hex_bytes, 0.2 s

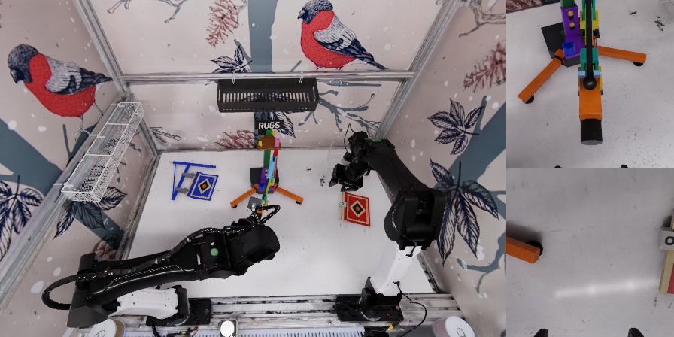R 321 723 521, -23 97 11, 93 26 -27, 45. L 3 622 316, 23 56 80, 96 2 -29, 28. Camera 876, -1 76 65, 100 1 0

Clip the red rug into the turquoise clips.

85F8C78747557F68097FE800800800800800800AE5
